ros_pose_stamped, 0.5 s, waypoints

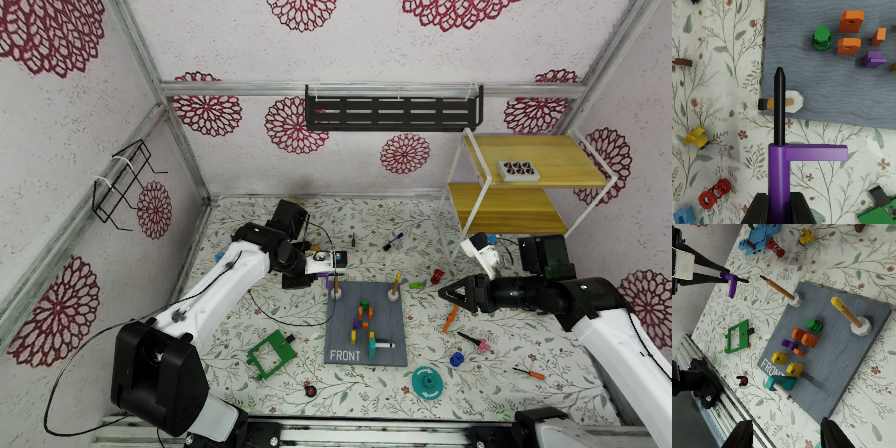R 241 -149 245, 30 76 -58, 45 -65 -62, 42. L 320 145 178, 26 -35 -90, -96 -4 -26, 11. Camera -74 76 833, 65 2 -76, 2 -100 -1
right_pose: {position: {x: 0.2407, y: -0.1489, z: 0.2449}, orientation: {x: -0.876, y: -0.148, z: -0.238, w: 0.391}}
right_gripper: {position: 0.0417}
left_pose: {position: {x: 0.3205, y: 0.1445, z: 0.1781}, orientation: {x: 0.688, y: -0.691, z: 0.221, w: 0.031}}
left_gripper: {position: 0.0106}

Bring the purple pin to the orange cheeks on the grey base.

right_pose: {position: {x: 0.2468, y: -0.0925, z: 0.2397}, orientation: {x: -0.797, y: -0.166, z: -0.203, w: 0.544}}
right_gripper: {position: 0.0412}
left_pose: {position: {x: 0.3206, y: 0.0963, z: 0.2373}, orientation: {x: 0.658, y: -0.700, z: 0.277, w: -0.014}}
left_gripper: {position: 0.0000}
